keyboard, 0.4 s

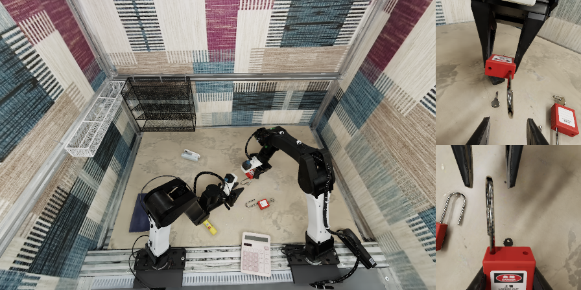R 155 791 463, -41 87 -29, -55 2 83, 39. L 86 798 394, 79 24 57, 61 -17 -77, 36. Camera 884, -1 77 63, 100 2 0

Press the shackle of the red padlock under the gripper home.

R> w1 x14 L> d1 r1 w1 x36
